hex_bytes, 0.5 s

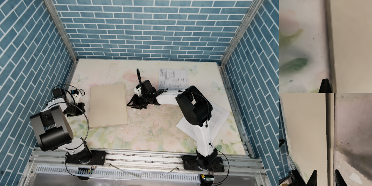R -65 862 498, -74 67 9, 68 73 8, 26. L -349 855 458, 24 90 38, 96 -28 5, 0. Camera 906, -1 82 57, 100 1 0

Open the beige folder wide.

8048078447FB803803B647EB80A89480C8117FFFFF
